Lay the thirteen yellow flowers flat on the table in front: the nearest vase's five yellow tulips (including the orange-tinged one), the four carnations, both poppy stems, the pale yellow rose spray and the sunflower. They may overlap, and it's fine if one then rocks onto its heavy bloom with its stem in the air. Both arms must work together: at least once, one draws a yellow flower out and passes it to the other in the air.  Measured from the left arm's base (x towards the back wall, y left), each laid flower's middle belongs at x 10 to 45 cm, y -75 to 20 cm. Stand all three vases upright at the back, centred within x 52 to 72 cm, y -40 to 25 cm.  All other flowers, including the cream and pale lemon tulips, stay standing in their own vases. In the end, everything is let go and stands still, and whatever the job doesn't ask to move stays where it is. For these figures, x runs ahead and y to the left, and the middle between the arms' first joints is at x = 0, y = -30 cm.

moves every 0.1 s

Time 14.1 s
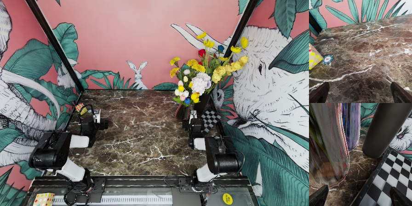C550 R568698374525543587597482482095 L404699378495543590599517498094

R499494496503500501495
R497488491506501502495
R493475486512502504494
R489459484519503507494
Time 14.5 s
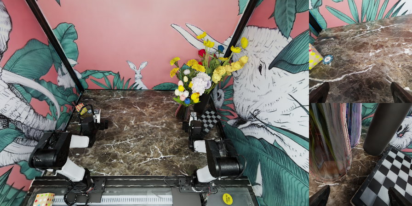C550 R566697370523542588597484482088 L404699378495543590599517498094

R487446488525505509494
R487441490527507510494
R486441493527508511494
R487441493527509512494
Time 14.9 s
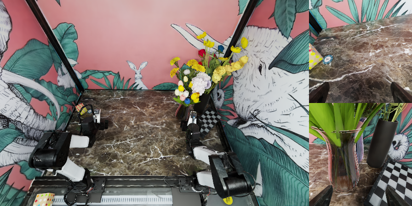C550 R559682368522522595598496479080 L404699378495543590599517498094

R489441492527510512494
R491441491527511513494
R496447491527511513494
R499452491527511514494
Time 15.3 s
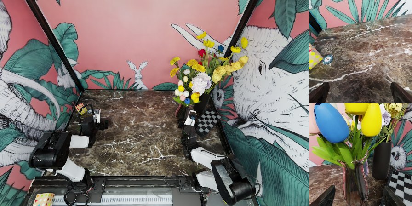C550 R553668366525503597596510475072 L404699378495543590599517498094

R504463493523510513494
R506475495518508511494
R508483496513506508494
R507487496509504506494
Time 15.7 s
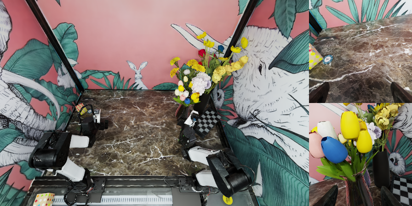C550 R553663366531492595594520471065 L404699378495543590599517498094

R504490496506502504494
R503494497504502503494
R503496497503501503494
R502497497502501502494
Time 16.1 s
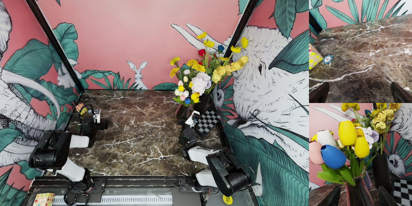C550 R554661365533488594592525471057 L404699378495543590599517498094

R501500498501500501494
R500499499501500500494
R500499500500500500494
R500500500500500500494
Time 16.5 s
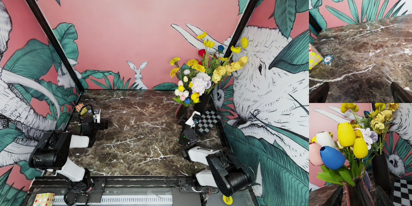C550 R555660365533487593592526471049 L404699378495543590599517498094

R499501501499500500494
R499500501499500500494
R499500501499500500494
R500501501499500500494
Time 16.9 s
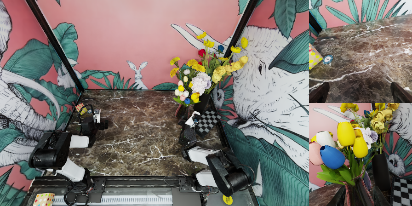C550 R554661365533488593592526470041 L404699378495543590599517498094

R500500501500500500494
R500499500500500500494
R500499500500500500494
R500499500500500500494
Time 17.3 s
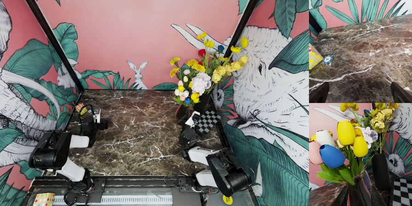C550 R554661365533488593592525470033 L404699378495543590599517498094

R500498500501500500494
R500499501501500500494
R500499501501500500494
R500499501501500500494
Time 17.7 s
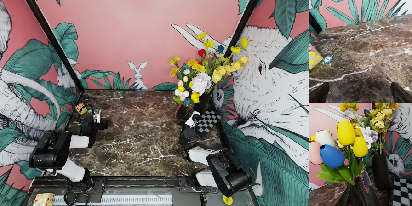C550 R554661365533488593592525470025 L404699378495543590599517498094

R500499500501500500494
R500499501500500500494
R500500501500500500494
hold
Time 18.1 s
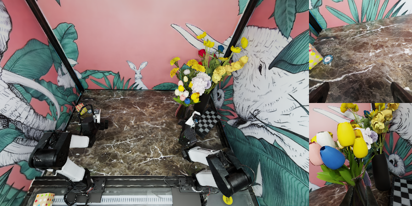C550 R554661365533488593592526470017 L404699378495543590599517498094

hold
hold
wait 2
R502497505500501502500
R504495509501502504500
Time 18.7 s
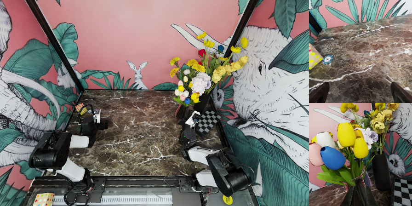C550 R554660366534487593592527471017 L404699378495543590599517498094

R507494517500503505500
R510497522499504505500
R512501525497503504500
R511504525497501502500
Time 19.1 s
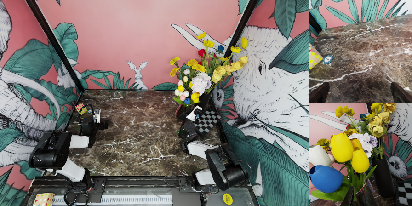C550 R557656372539486591589533467017 L404699378495543590599517498094

R507506518496499500500
R504507516496498500500
R502505515497497500500
R502504516498497500500
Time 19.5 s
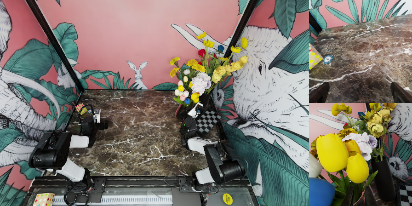C550 R560656377540488591588533466017 L404699378495543590599517498094

R502505514497497499500
R501505512497497499500
R501504511498498499500
R501504511
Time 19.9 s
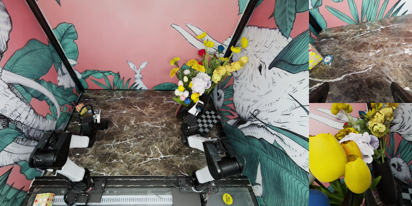C550 R561656381539488591588532467017 L404699378495543590599517498094

R502504510
R502502508
R501502505498498500495
R499504504498498500495
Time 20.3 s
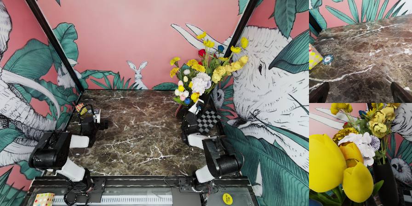C550 R562656383539488591589532467014 L404699378495543590599517498094

R499505503498498500495
R500505502498499500495
R500504502498499500495
R499504502498499500495
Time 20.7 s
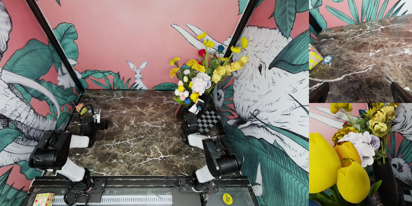C550 R562656383539488591589532467005 L404699378495543590599517498094

R499504502498499500495
R498504501
R498503501
R498504501
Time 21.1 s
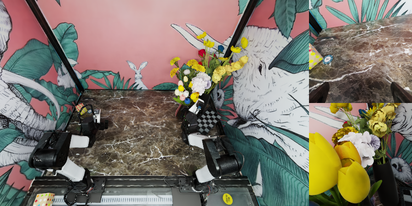C550 R562656383539489591589532467004 L404699378495543590599517498094

R498503501499499500507
R498504500
R498503500
R498503500
R499503500
R499503500
R499503500
R499503500
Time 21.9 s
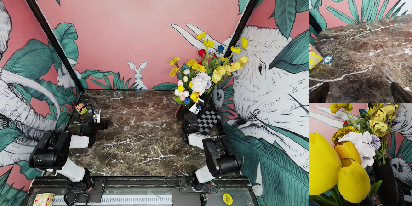C550 R562656383538489592589532467004 L404699378495543590599517498094

R500503500
R500503500
R500503500
R500503500
R500503500
R502494497
R503485495
R505471492
R506457489
R507449489504501500500
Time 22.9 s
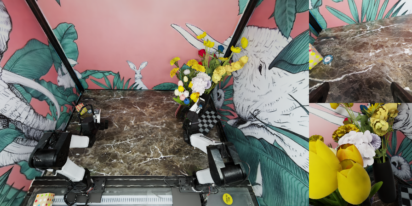C550 R562654382536494593589531467004 L404699378495543590599517498094

R509440487507502500500
R511438486507502500500
R513441485506503500500
R514438483507504500500
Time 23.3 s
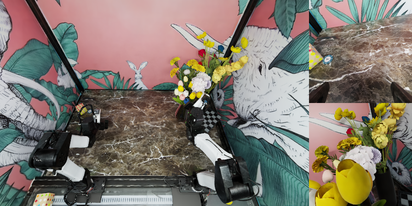C550 R563641379535493593590532469004 L404699378495543590599517498094

R514438481507504500500
R514443481507504500500
R515441479507504500500
R516438477507504500500
